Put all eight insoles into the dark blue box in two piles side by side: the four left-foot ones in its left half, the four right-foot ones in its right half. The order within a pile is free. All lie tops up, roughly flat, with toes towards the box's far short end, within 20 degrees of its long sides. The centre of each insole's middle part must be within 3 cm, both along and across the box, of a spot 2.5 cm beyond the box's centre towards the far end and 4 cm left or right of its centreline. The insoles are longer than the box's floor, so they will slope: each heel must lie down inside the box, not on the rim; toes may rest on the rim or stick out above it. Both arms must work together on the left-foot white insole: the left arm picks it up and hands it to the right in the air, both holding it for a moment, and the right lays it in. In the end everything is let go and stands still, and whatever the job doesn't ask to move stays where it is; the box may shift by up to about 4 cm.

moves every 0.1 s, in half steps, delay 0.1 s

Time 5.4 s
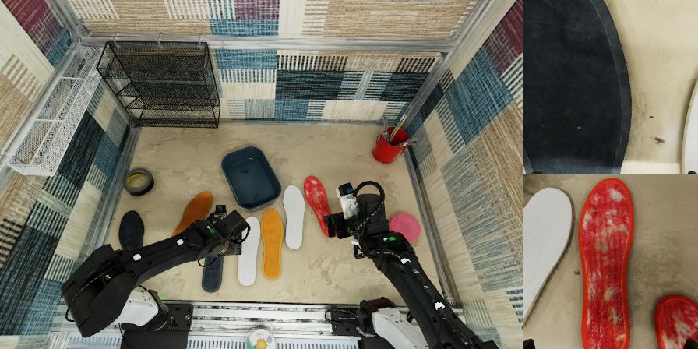C560 R559699329484577562597499525086 L468720312500597524600500500082

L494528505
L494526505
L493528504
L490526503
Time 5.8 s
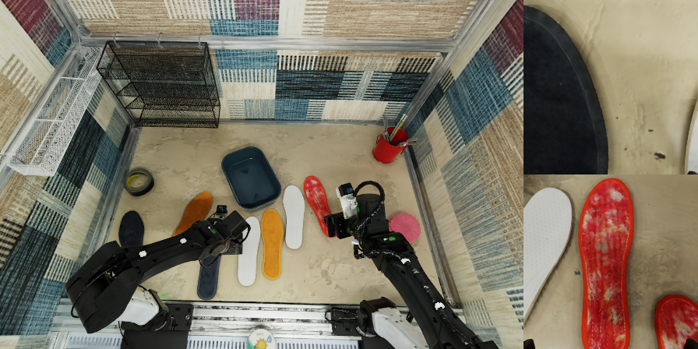C560 R559699329484577562597499525086 L469723313501597525600499499082

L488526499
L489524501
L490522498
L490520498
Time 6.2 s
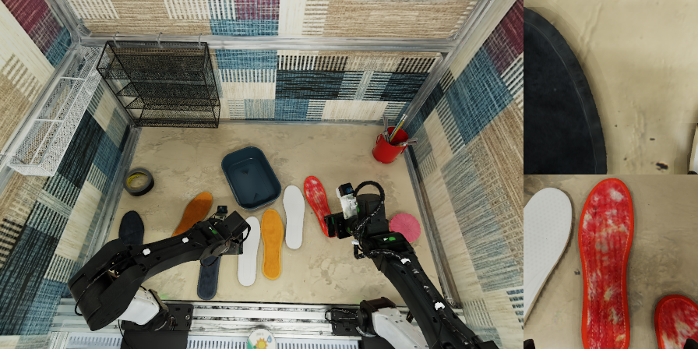C560 R559699329484577562597499525086 L469724313501597525600499499082

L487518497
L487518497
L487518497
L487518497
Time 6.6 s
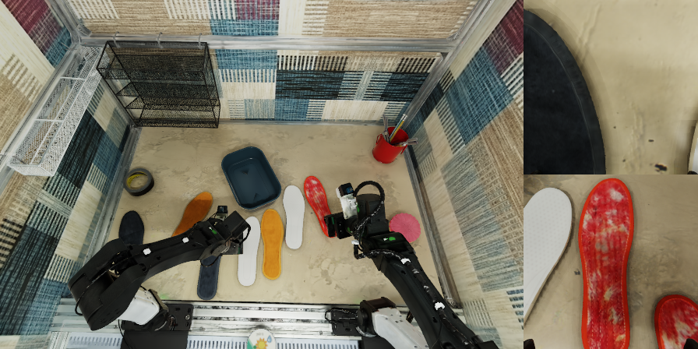C560 R559699329484577562597499525086 L469725313501597525600499499081

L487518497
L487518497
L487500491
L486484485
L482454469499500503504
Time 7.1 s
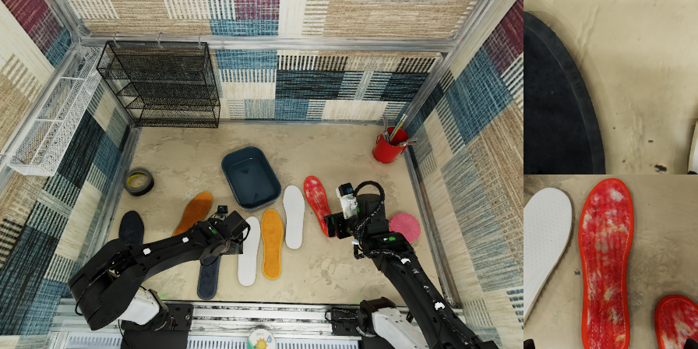C560 R559699329484577562597499525086 L469725313502597525600499499081

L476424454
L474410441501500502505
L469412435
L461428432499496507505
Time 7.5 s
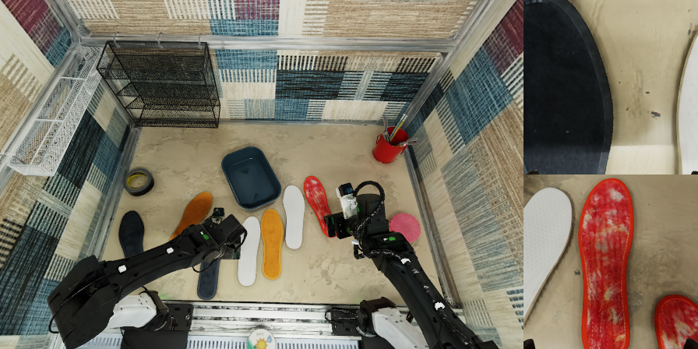C560 R559699329484577562597499525086 L468715307503597525600497497086

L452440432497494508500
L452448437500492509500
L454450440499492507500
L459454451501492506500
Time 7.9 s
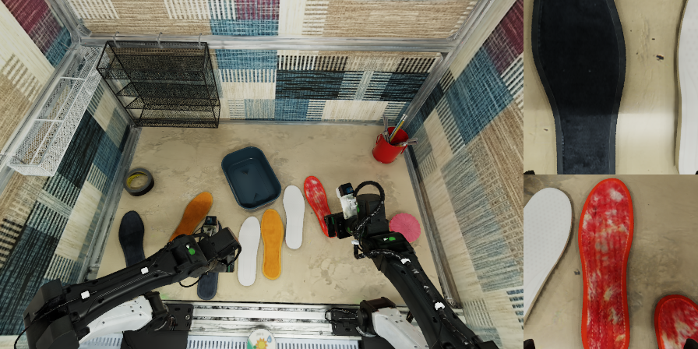C560 R559699329484577562597499525086 L464706296503597524600498496090

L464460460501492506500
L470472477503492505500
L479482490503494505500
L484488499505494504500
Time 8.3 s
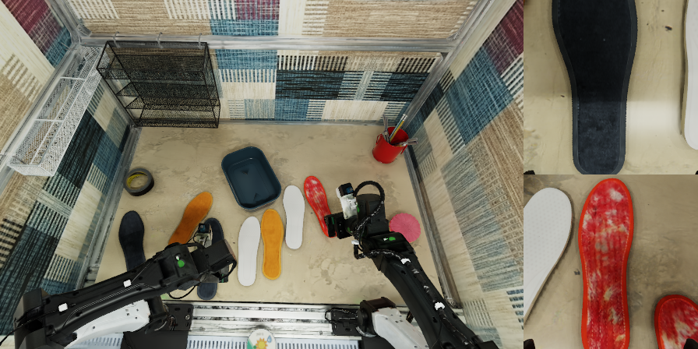C560 R559699329484577562597499525086 L461701290502597523600499497090

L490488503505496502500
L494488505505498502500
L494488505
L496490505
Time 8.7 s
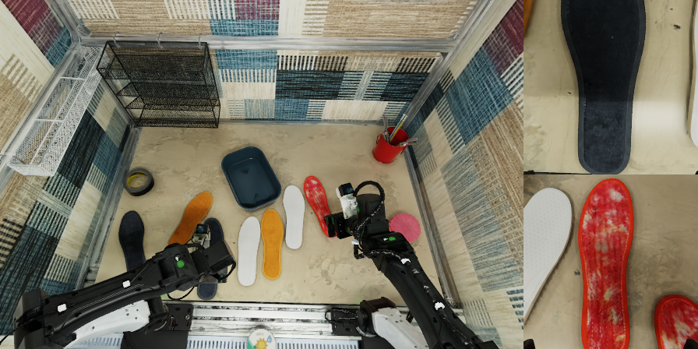C560 R559699329484577562597499525086 L459701290500597523600501498090

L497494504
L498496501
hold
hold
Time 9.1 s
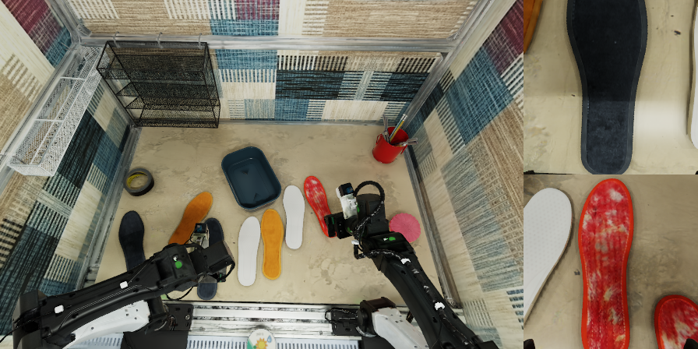C560 R559699329484577562597499525086 L459699290500597525600501499090

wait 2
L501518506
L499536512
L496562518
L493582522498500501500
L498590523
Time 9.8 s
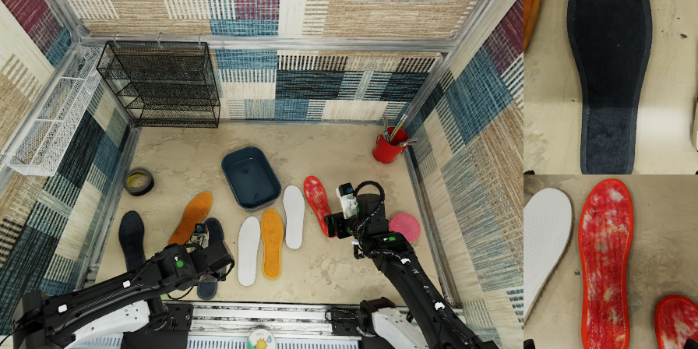C560 R559699329484577562597499525086 L458704292499597525600501500090

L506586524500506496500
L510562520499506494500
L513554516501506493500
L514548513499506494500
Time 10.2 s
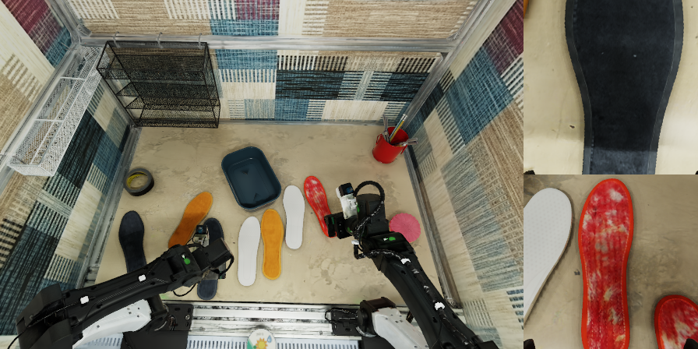C560 R559699329484577562597499525086 L456715295498597525600502501090

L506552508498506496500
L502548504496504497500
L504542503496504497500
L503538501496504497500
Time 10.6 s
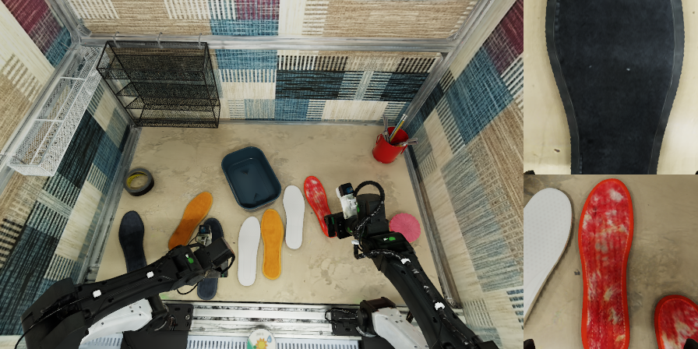C560 R559699329484577562597499525086 L457720296499596526600501500090

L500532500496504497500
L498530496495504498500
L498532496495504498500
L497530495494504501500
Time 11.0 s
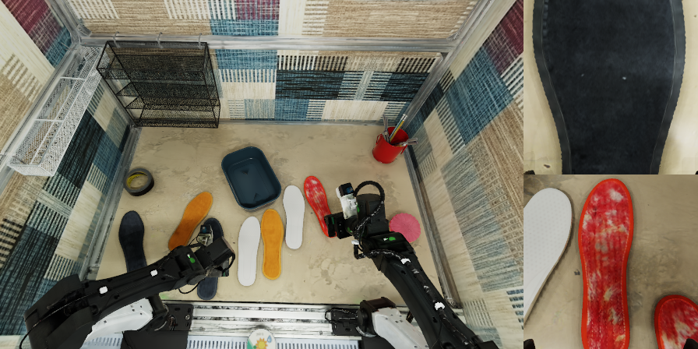C560 R559699329484577562597499525086 L458722298500596527600499500090

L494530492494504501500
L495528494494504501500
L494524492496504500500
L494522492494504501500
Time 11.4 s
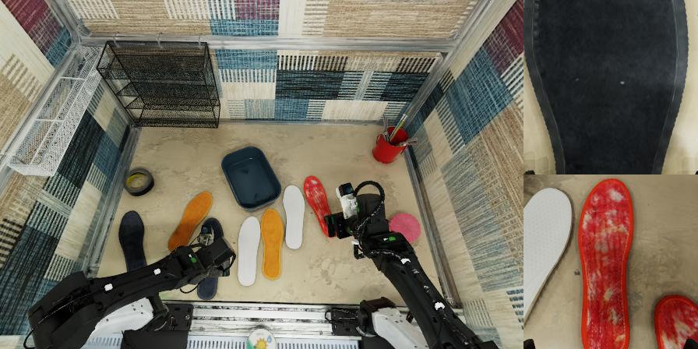C560 R559699329484577562597499525086 L458724298501596527600499500090

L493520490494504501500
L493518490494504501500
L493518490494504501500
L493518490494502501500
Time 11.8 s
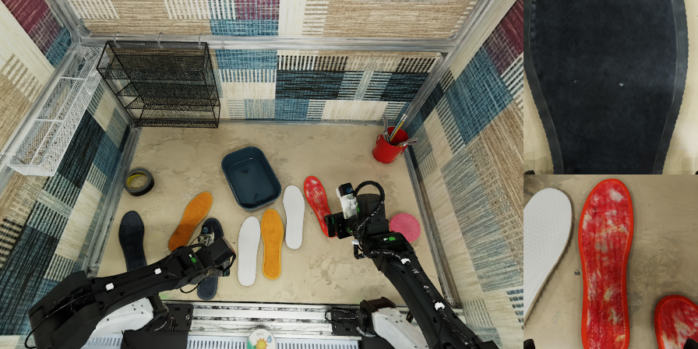C560 R559699329484577562597499525086 L458725298501596527600499500090

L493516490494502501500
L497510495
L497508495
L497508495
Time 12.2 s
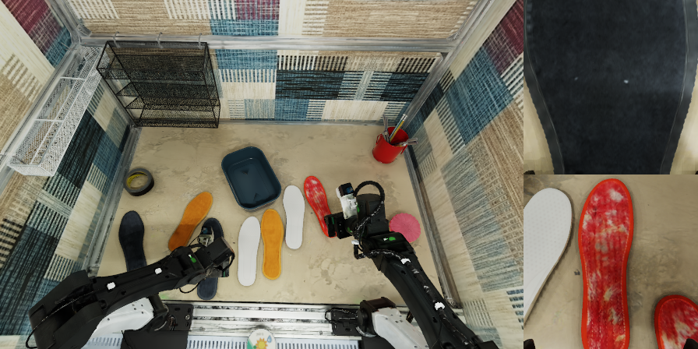C560 R559699329484577562597499525086 L458726297501597526600499499090

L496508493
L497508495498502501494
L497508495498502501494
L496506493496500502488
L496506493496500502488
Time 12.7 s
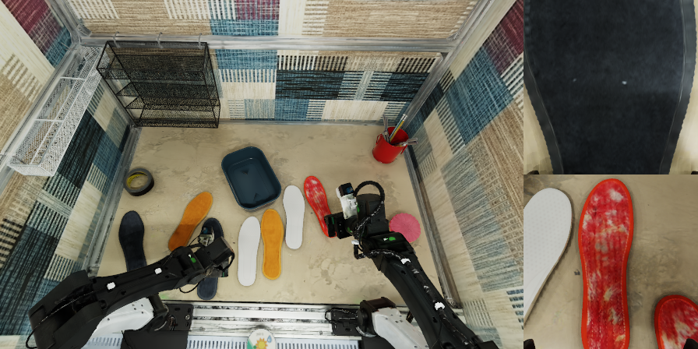C560 R559699329484577562597499525086 L458726298502597526600499498083

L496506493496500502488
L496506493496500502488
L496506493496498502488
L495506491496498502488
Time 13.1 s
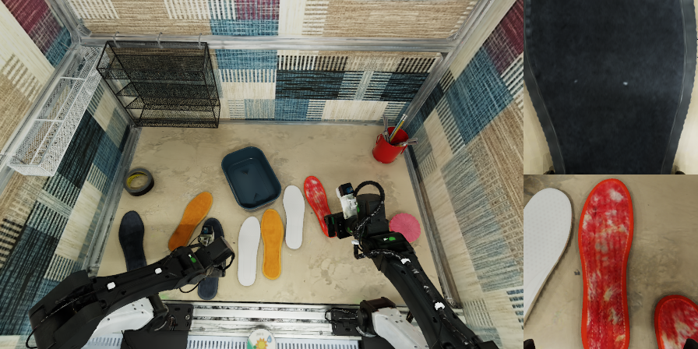C560 R559699329484577562597499525086 L458726298502597526600499498067

L495506491496498502488
L495504491496498502488
L495504491496498502494
L495504491496498502494
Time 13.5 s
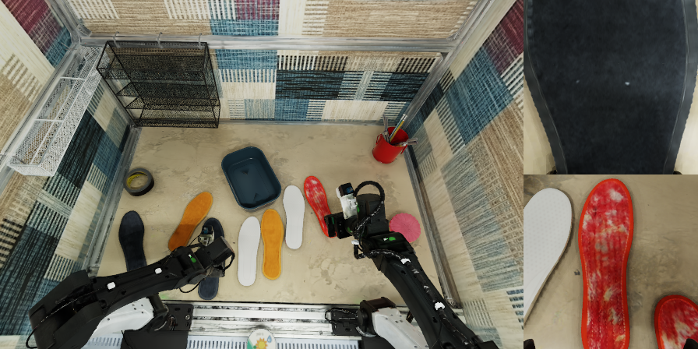C560 R559699329484577562597499525086 L458726298502596526600499498064

L495490496501498502494
L498478501505498502504
L503446510513496500500
L509416522524494499500
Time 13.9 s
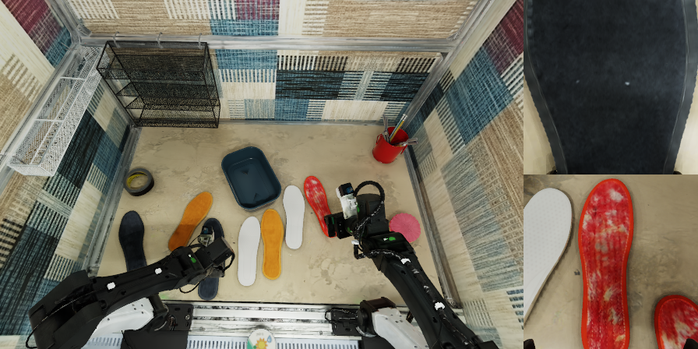C560 R559699329484577562597499525086 L458726297501597526600499498064

L519378546538490494500
L526358563546488492500
L523370571542486494500
L519388576537484497500
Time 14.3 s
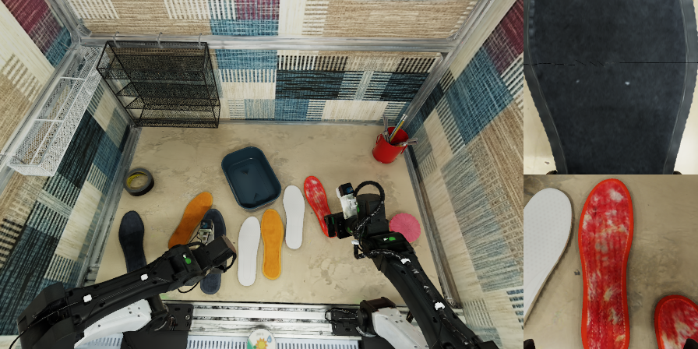C560 R559699329484577562597499525086 L462711302504592538600496499064

L519412578529484496500
L522426583525484496500
L527438587521486494500
L536444592520488490500
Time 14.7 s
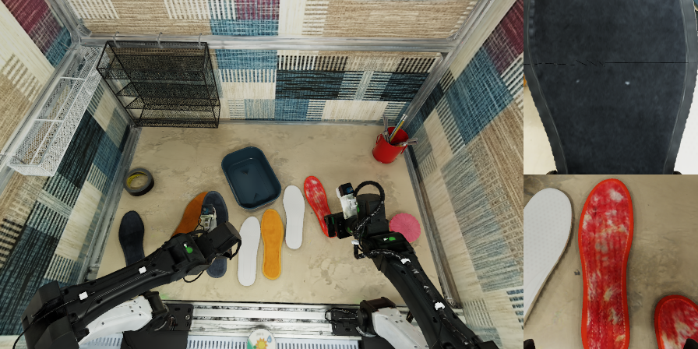C560 R559699329484577562597499525086 L465701311502588547600495505064

L543448597519490488500
L548450599518490486500
L553450599517492485500
L554452596515492481500
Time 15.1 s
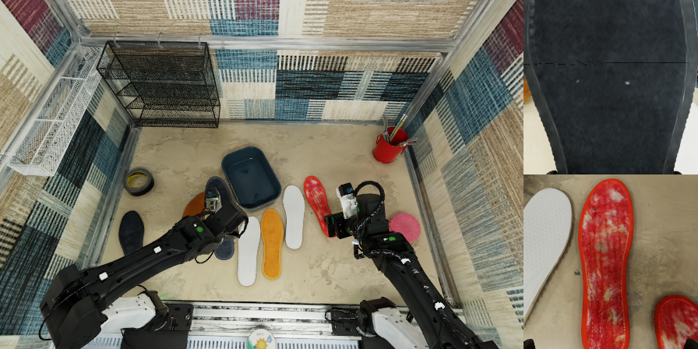C560 R559699329484577562597499525086 L470699324501587550599493512064

L554452596513492482500
L554454596513492482500
L554456596513492482500
L553460594513492482500
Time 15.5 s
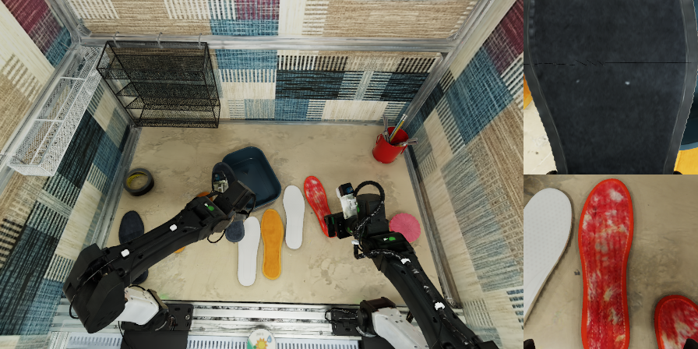C560 R559699329484577562597499525086 L476697336503586551598487517064

L551462595513492482500
L552464597513492482500
L552466597513490482500
L551468595513490482500
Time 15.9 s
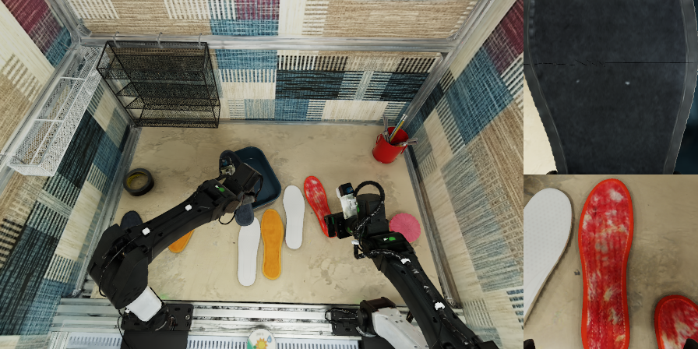C560 R559699329484577562597499525086 L482697349505586552596482521064

L550470594513488482500
L545472589513488482500
L536472571511490483500
L529472561512490485500
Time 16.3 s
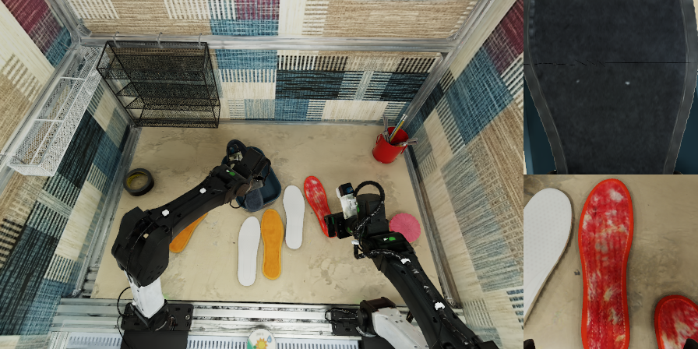C560 R559699329484577562597499525086 L489698361507585553594478524064

L526470556512492485500
L528470555513492486500
L526470552512492487500
L519470542512492489500
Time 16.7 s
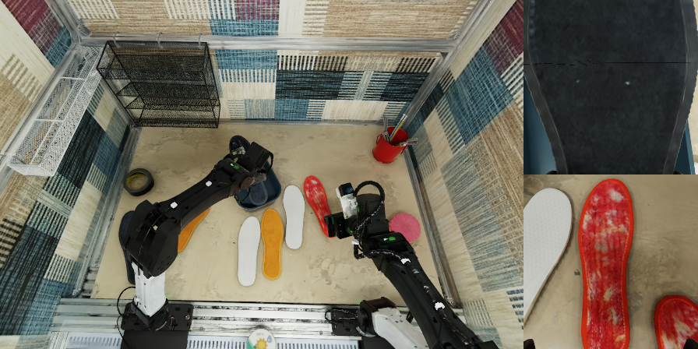C560 R559699329484577562597499525086 L492699366508584553593474526064

L517468538511494490500
L514468536511494490500
L516468539511494490500
L515472537509494491500
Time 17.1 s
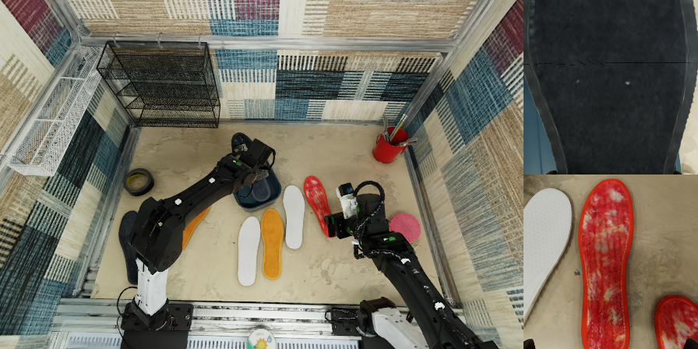C560 R559699329484577562597499525086 L493699369509584554592472527064

L515474537509494491500
L512474532510494493500
L508474525508494494500
L506470521508494494500
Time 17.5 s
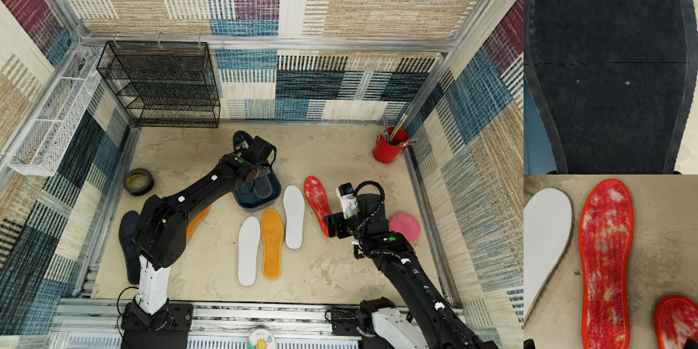C560 R559699329484577562597499525086 L495700372510583555592471528064

L506468521510494493500
L506470520509496495500
L505470518509496495500
L504474516509496495500
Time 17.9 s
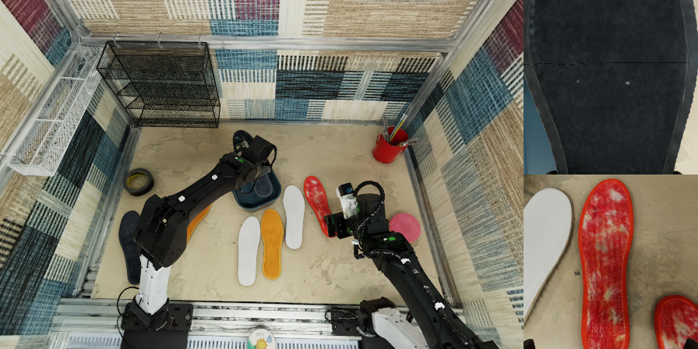C560 R559699329484577562597499525086 L495699373510583555591470528064

L499484512505496497500
L497492508
L499492507
L500494504
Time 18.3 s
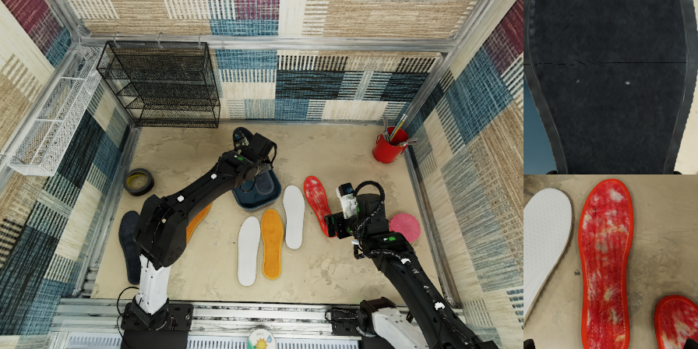C560 R559699329484577562597499525086 L496697374511582557590468529064

L501496502
hold
hold
hold
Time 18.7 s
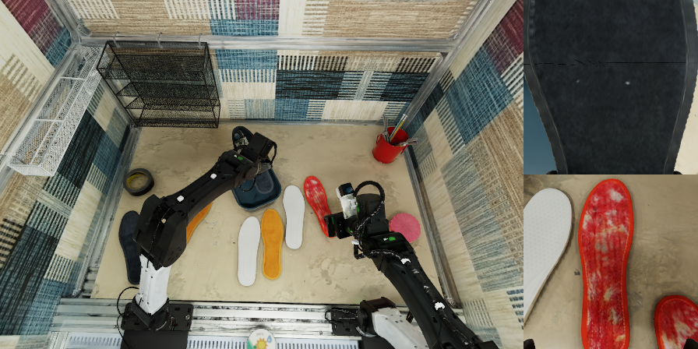C560 R559699329484577562597499525086 L495696374510581558590468529064

R496516509 L503514501
R491532518 L503530501
R487554527 L503556501
R486574530 L498584496
R486582530 L497594495
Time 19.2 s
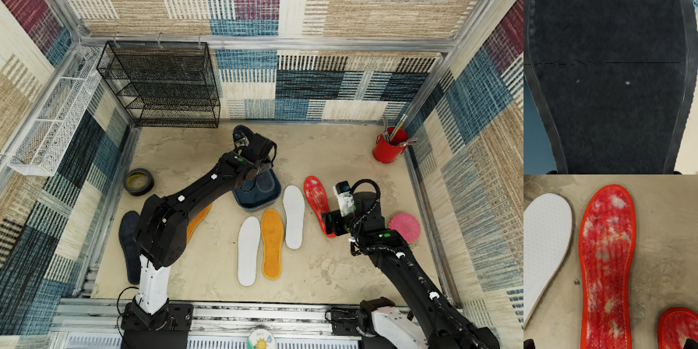C560 R558702332484577562596499526086 L496698375511580559590466529064

R486576534 L497590495
R486570534 L501568497
R488564533 L502552499
R491548522 L502536499
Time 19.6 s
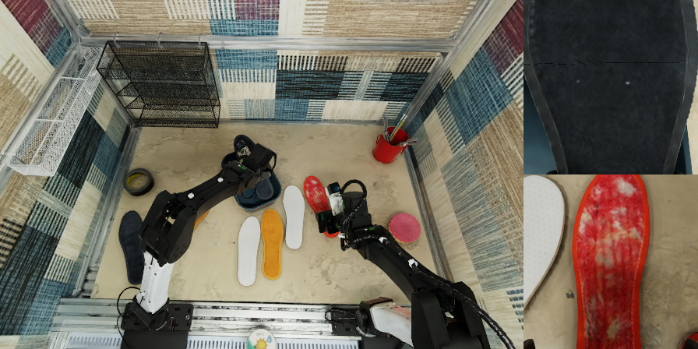C560 R555714337484578560596499527086 L496710375510581558590468529064

R493542517 L497532495
R495538512 L495532491
R496544506 L493534490
R497546499 L493532490
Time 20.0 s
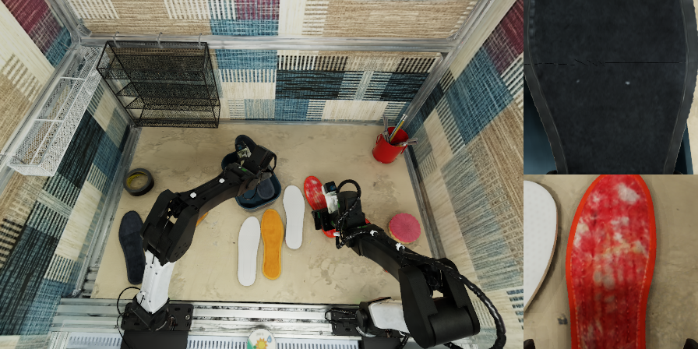C560 R554719341484576562596499527086 L497711376512579560589466529064

R498540496 L492530488
R497536495 L492528488496502505500
R500532491 L491528487496502505500
R502534490494504501500 L491526487496502505514
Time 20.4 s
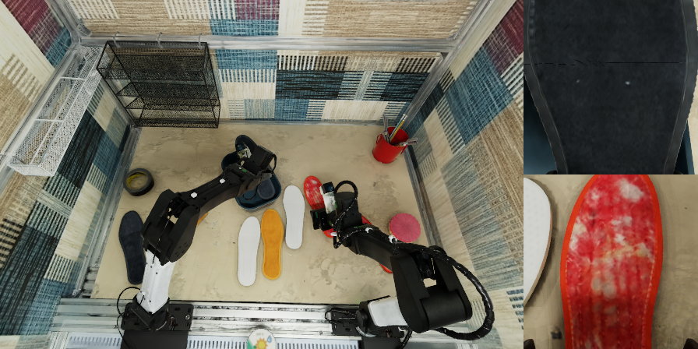C560 R553722343484576563596499527086 L497712376512579560589465528064

R501536488493504499500 L491524487496502505512
R503536487493502499500 L493518490496502505508
R502534486493502499500 L496508493
R502528486494502501500 L498504496
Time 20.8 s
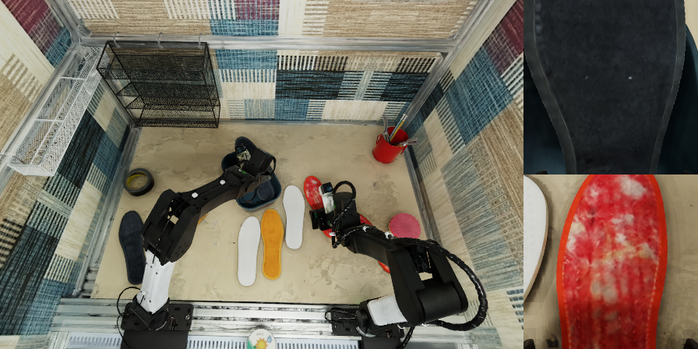C560 R553724343484576563596499526086 L496714375511580559590466529076

R503526485494502501500 L498504496
R504526482493502499500 L498504496
R504526482493502499500
R505528479491502500500
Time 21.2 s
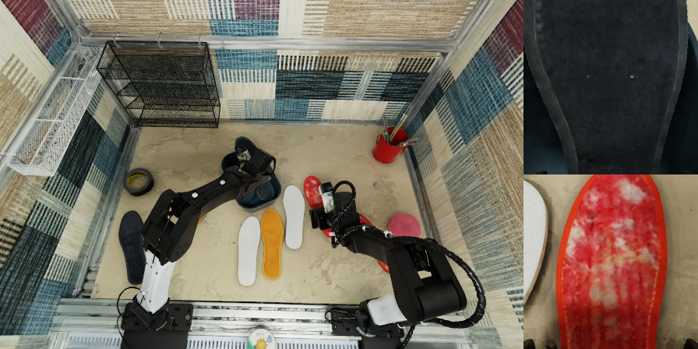C560 R553724344484575564596499526086 L496715375511580559590467529076

R505528479491502500500
R504524482493502499500
R502514490
R503510492
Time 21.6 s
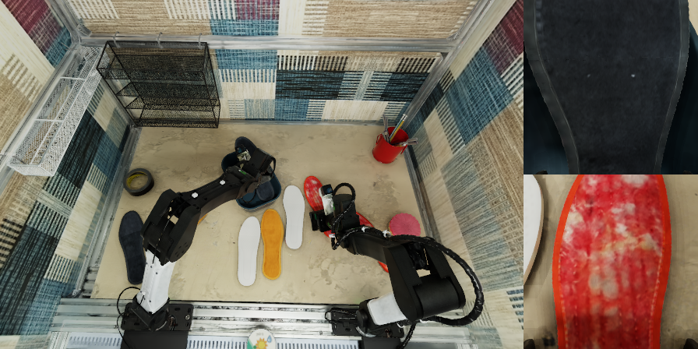C560 R553726343484576563597499526086 L496715375511580559590467528076

R503510492
R502510490
R503510492
R503510492
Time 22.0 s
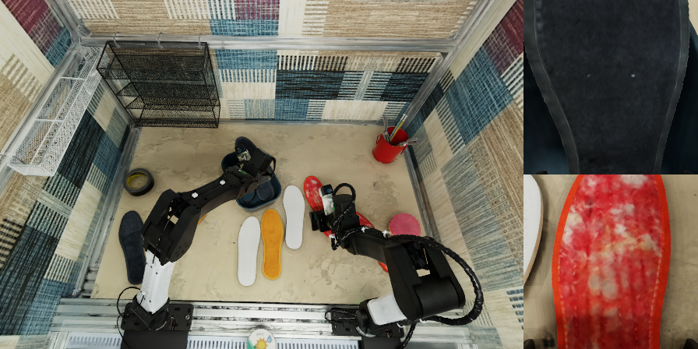C560 R553726343484576563597500525086 L496715375511580559590467528076

R503510492
R503510492
R503510492
R503510492495500498494 L500482496
R503508492495500498494 L498462492
R503508492495500498488 L498434487
R503508492495500498488 L498400487
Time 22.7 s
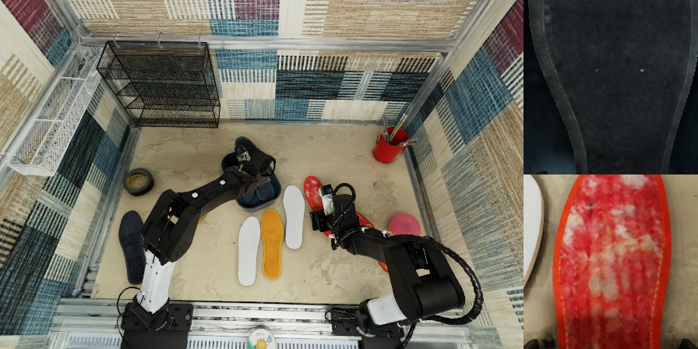C560 R553726343484575564597500525079 L495716373509582556591470529076

R503508492495500498488 L503380492506498495500
R503508492495500498488 L495366485508504494500
R503508492495500498488 L482370473506508495500
R503508492495500498488 L477398469504508498500
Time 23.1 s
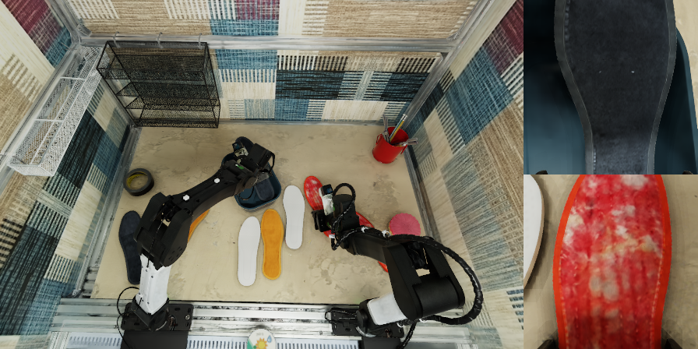C560 R553726343484575564597500525061 L493705371509583556591471529076

R503506492495500498488 L463426458499514503500
R504504494495500498494 L450456447495520507500
R504504494495500498494 L435478439491526509500
R504504494495500498494 L430480442491528509500
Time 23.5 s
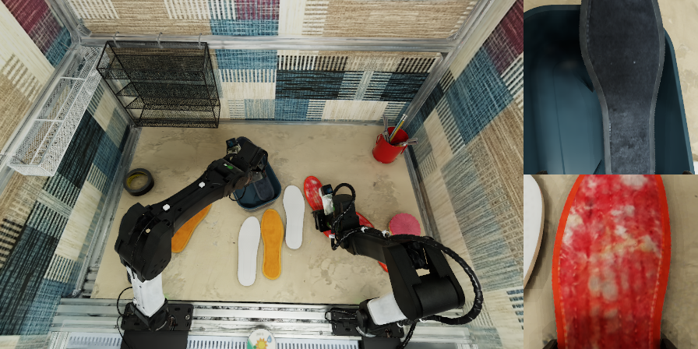C560 R553726343484575564597500525058 L487697364510584553594474523076

R504504494497500499504 L434476446495530507506
R504504494 L440476448496532506506
R499490494500500500500 L441480447494532505506
R495478496503500501500 L441482447494532505500
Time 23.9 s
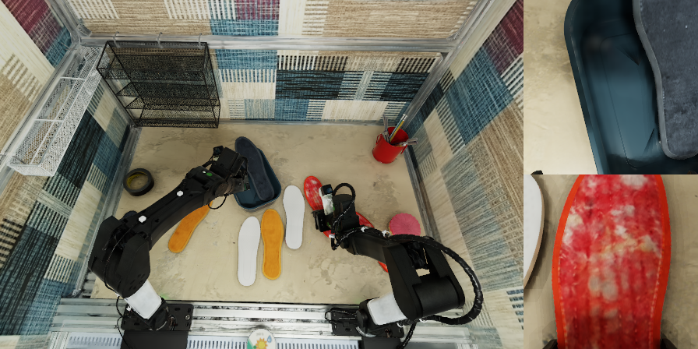C560 R553726343484576563597500525058 L475698355510588547597482513082

R487448500512498505500 L441484447494532505505
R479420506520498508500 L442486444495534507500
R478422514523498511500 L464484460497526504500
R467400532534498514500 L468482464499524503500
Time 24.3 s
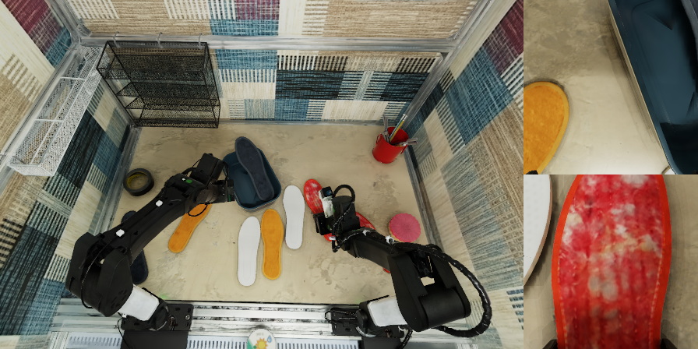C560 R553724339484578561596499526058 L464698347512591540599487501087

R463388541538500517500 L472484467498522501500
R455376543541498519500 L463488463497522504500
R446366552542498521500 L454486458497524504500
R434362560543498523500 L449488452496526505500
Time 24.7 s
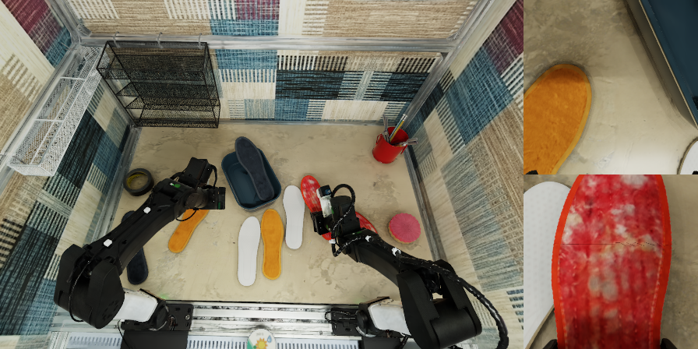C560 R549717339481573565596500528058 L457699342512593536599490492087

R447380559538498521500 L466486464496522502500
R460394554535500520500 L483486475500518500500
R455398552533500521500 L477488469498520501500
R435388558534498523500 L459492456496524505500
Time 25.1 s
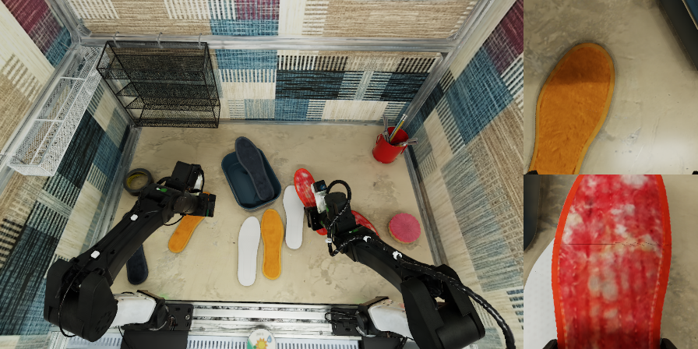C560 R543711341477569568595502530058 L451699337512594532599493484087

R416382568535494525500 L441492445494526505500
R408390570531494525500 L437490442495530507500
R408408567524494526500 L443494441493532508500
R407416563522494525500 L448496441492534506500
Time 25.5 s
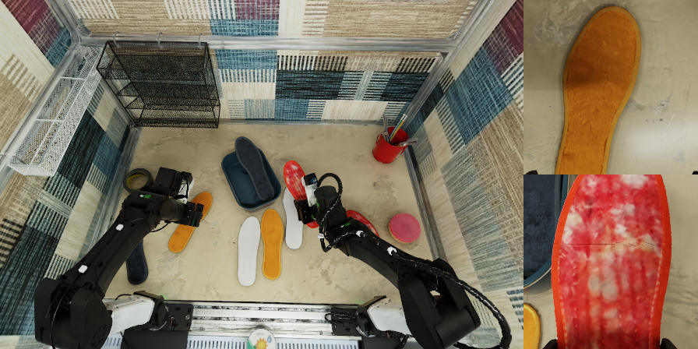C560 R533705346472565570594505534058 L440699330510596527597497476087

R406420562520494526500 L458496449494530505500
R406418562520494526500 L464496456495528503500
R403418561520494526500 L485492470498522501500
R403420561518494527500 L497490481499516498500
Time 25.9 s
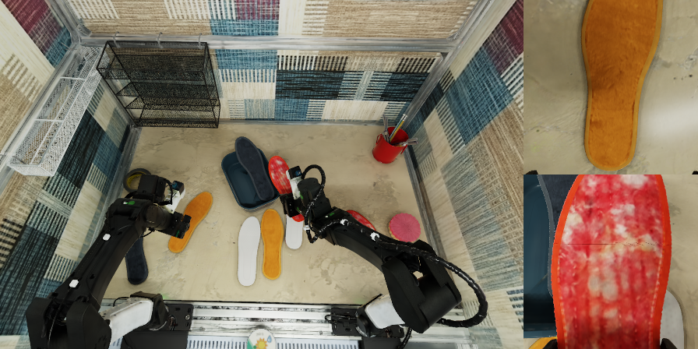C560 R520704351466566568592509538058 L432700323508597522594500465087

R400422560518494527500 L508490489500510496500
R399426558516492528500 L508490494502506495500
R399430556516492528500 L509488495504502494500
R398432555515492529500 L508488498504502494500
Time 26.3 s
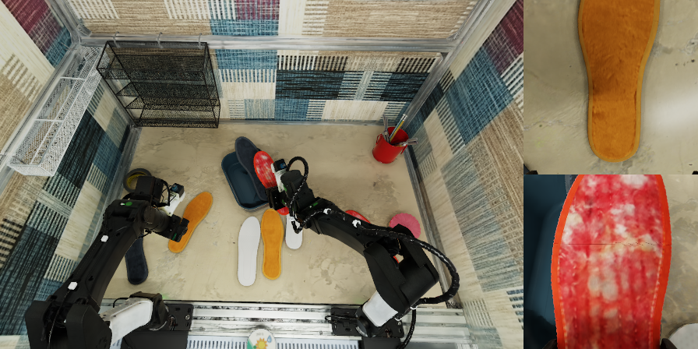C560 R508703356462565565591512540058 L431700322508598520592500460087

R397434553515490530500 L506490499504500494500
R402434550515490530500 L504494500
R419432544516492528500 L503496501
R426430540516492528500
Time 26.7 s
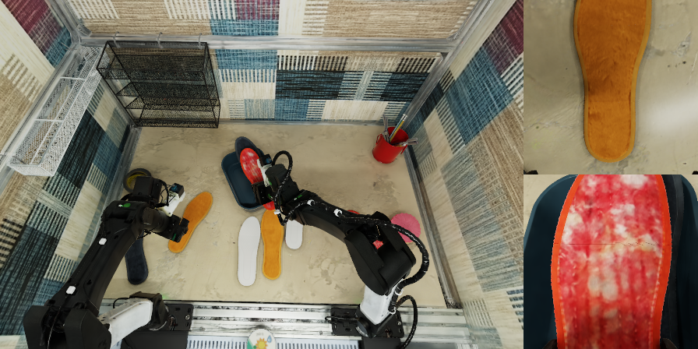C560 R497705361457565563589517543058 L432699321511597521591498460087

R431428537516492528500
R433428536518492527500
R437430535517494525500
R446430530517494525500
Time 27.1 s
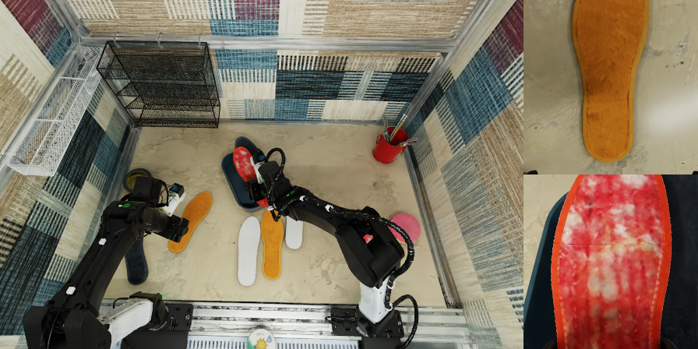C560 R491706363455565561587519544058 L432699321511597521591498459087

R449428528517494525500
R452428529517494525500
R448428531519494524500
R447428532519494524500
